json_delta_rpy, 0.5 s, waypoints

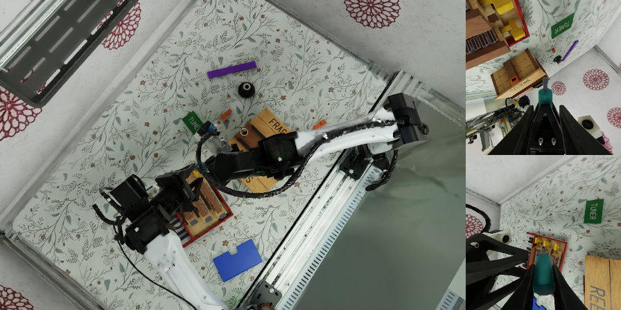R 347 48 187, 60 36 -71, -8 -86 -50, 23. L 357 82 198, 0 -80 -60, 79 -37 49, 38. Camera 219 106 985, 11 -15 -98, -81 -59 0

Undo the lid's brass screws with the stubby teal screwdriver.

{"right": {"position": {"x": -5.6, "y": -35.2, "z": 12.5}, "rotation": {"roll": -1.7, "pitch": 11.2, "yaw": -11.5}, "grip": 0.13}, "left": {"position": {"x": -0.1, "y": -0.5, "z": -2.4}, "rotation": {"roll": 1.3, "pitch": -0.7, "yaw": -1.8}, "grip": 0.41}}
